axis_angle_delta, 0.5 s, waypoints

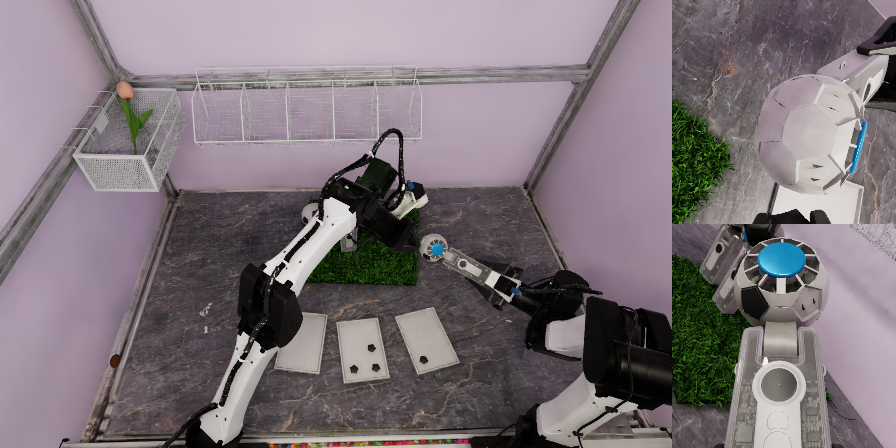R 350 -261 133, 66 75 -7, 63 -50 59, 47. L 390 -111 190, -1 -70 -72, -76 -46 46, 18. Camera -120 67 878, 64 -1 -77, -2 -100 -1

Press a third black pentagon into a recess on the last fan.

right position: 0.1 0.0 0.0; rotation: -0.92 0.31 0.23 0.3; gripper: 0.1
left position: 0.1 -0.7 2.2; rotation: -0.77 -0.63 -0.08 4.0; gripper: 1.2
